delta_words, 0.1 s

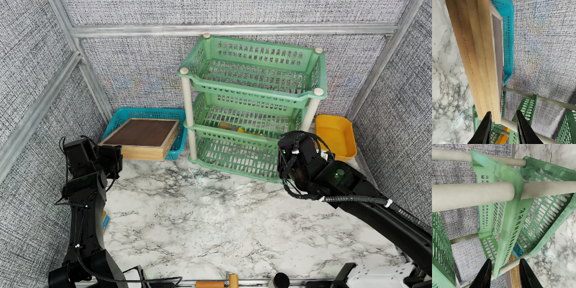R 199 579 458, -2 52 86, 1 86 -52, 30. L -327 642 502, 7 49 87, 4 -87 49, 26. Camera 893, -1 77 64, 100 1 0

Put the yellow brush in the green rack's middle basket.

R right 2 down 5 near 12 tipnear 2 ccw 3 tipleft 2 close 1 L right 0 tipaway 0 close 1
